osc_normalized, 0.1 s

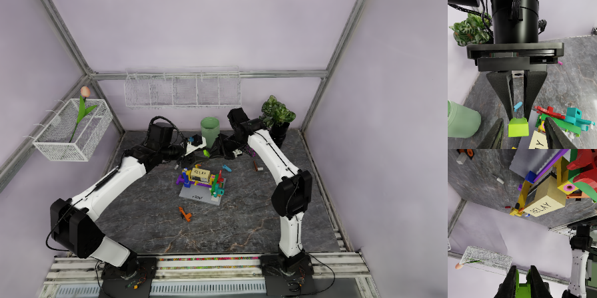R 364 -14 252, 0 76 -66, -95 -21 -24, 18. L 343 13 284, 27 -85 -45, -95 -17 -26, 42. Camera -117 -55 878, 63 -1 -77, -2 -100 0

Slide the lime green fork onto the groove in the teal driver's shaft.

[0.000, 0.000, 0.000, 0.000, 0.000, 0.000, 1.00, -0.003, -0.001, -0.001, 0.000, 0.000, 0.000, 0.06]
